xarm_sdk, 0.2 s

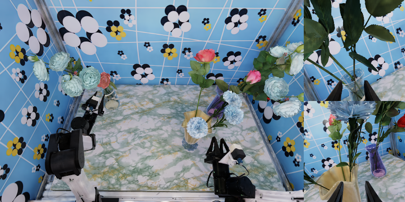R 216 -201 248, 98 -9 16, -4 -95 -32, 35. L 450 323 256, 90 -29 31, -16 -91 -38, 34. Camera -114 67 888, 64 0 -77, 1 -100 0
right.set_servo_cartesian([215.9, -200.8, 247.6, -63.2, -69.2, -120.8])
right.set_gripper_position(318)
left.set_servo_cartesian([449.7, 322.7, 256.2, -50.7, -60.4, -143.2])
left.set_gripper_position(313)

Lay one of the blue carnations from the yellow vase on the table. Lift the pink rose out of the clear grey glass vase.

right.set_servo_cartesian([217.1, -196.9, 253.0, -62.5, -68.5, -120.4])
right.set_gripper_position(314)
left.set_servo_cartesian([449.8, 322.8, 256.3, -50.7, -60.5, -143.1])
left.set_gripper_position(309)
